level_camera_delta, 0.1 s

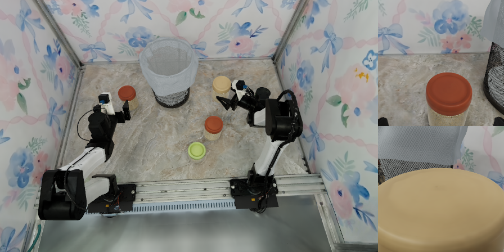R 170 803 608, -83 6 56, 55 -6 83, 83. L -312 770 519, 3 18 98, 100 -1 -3, 94. Camera 938, 1 88 47, 100 -1 0

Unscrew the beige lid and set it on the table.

R486461493509512493487 L526498489481513496500
